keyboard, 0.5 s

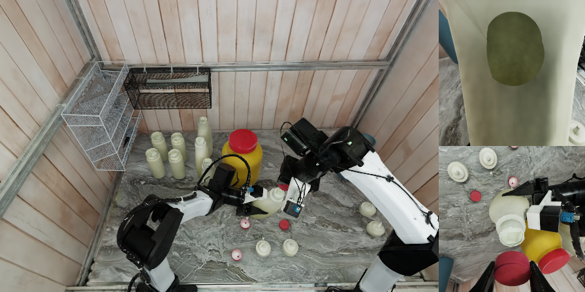R 175 601 378, -25 94 24, -91 -31 29, 38. L 133 767 394, 93 34 -10, -16 15 -97, 44. Camera 911, -2 75 66, 100 3 0

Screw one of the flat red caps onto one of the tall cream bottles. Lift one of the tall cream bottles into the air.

R> a9 f10 s12 k1 l1 x38 L> x44
